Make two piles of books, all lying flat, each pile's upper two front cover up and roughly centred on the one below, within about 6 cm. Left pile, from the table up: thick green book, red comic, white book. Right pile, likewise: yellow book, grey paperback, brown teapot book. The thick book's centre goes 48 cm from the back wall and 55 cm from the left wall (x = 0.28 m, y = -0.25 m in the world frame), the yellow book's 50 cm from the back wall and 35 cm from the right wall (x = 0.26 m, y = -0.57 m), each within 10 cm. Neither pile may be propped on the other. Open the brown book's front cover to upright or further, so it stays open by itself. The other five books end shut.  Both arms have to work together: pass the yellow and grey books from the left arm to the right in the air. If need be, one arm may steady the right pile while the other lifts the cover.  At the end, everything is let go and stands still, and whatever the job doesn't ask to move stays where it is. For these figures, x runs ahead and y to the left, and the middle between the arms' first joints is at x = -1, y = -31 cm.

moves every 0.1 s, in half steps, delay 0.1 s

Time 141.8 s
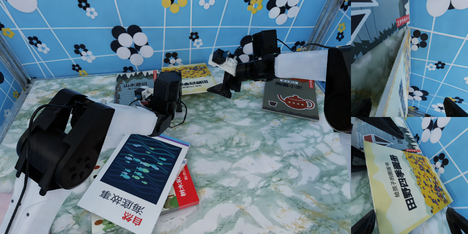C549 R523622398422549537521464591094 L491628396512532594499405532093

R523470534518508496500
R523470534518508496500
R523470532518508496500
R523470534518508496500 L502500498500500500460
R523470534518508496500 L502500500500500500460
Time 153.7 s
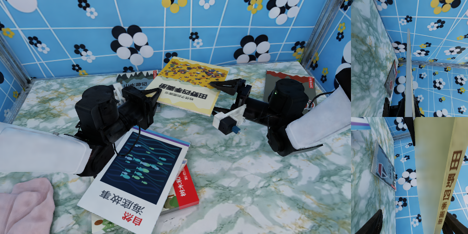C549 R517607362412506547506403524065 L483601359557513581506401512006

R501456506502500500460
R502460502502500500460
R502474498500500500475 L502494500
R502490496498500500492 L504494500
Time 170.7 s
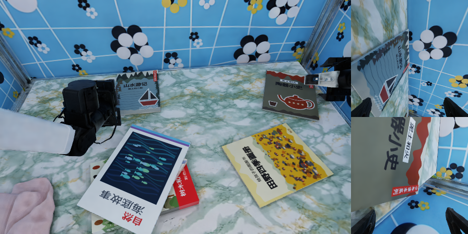C549 R622630402490569571502428570093 L445619374508538592499407538093

R497538492494494501500 L493496509
R497538492494494501500 L493496509
R497538492494494501500 L493496509
R497538492494494501500 L493496509
R497538490494494501500 L493496509
R497536490494496499500 L495498510
R497538490492496499500 L495498508
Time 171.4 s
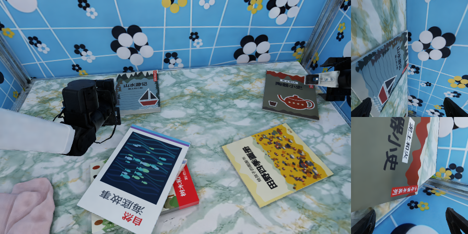C549 R622630403489569572502428569093 L445618374508537593499407537093

R497538490492496499500 L495498508
R497538488492496499500 L495498508
R497538490492496499500 L495498508
R497538490492496499500 L495498508
R497536490492496499500 L495498508
R497538490492496499500 L495498508
R497538488492496499500 L497498506
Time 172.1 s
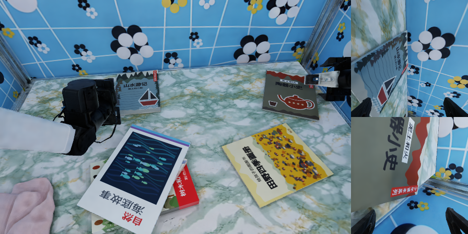C549 R622630403489569572502428569093 L445618375508536593499407537093

R497538488492496499500 L498500502
R497538490492496499500
R497538490492496499500
R497538488492496499500
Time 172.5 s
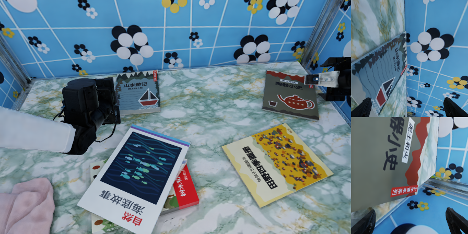C549 R622630403489568572502428569093 L445618375507536593499407536093

R497538488492496499500
R497538490492496499500
R497538490492496499500
R497538488492496499500
R497536490492496499500
R497538488492496501500
R497538488492496499500
R497538490492496499500
R483538492492494501500
R470538495492494501500
R458536498492492503500
R452536498492494503500
R440536499491492505500
R432536500491492505500
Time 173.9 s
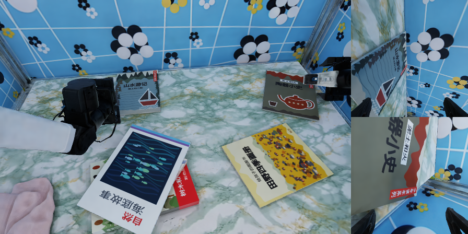C549 R621630404489568573502427568093 L445618375507536593499407536093

R422536501490492505500
R407538502488494505500
R395538503486494505500
R389538502486494505500
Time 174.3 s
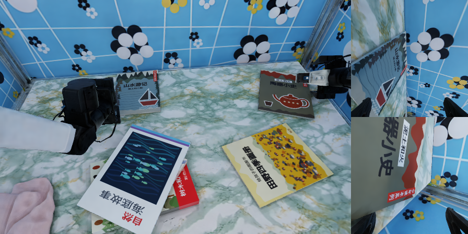C549 R613630407489566574501425566092 L445618375507536593499407536093

R390538500484494505500
R396538497484494505500
R400538495484496505500
R402538495484496505500
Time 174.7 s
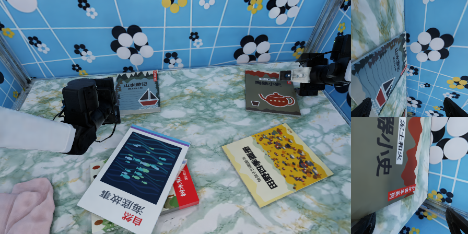C549 R602630410488566574500425566092 L445618375507536593499407536093

R404538495484496503500
R404538497484496503500
R406536498486496503500
R405536502486496503500
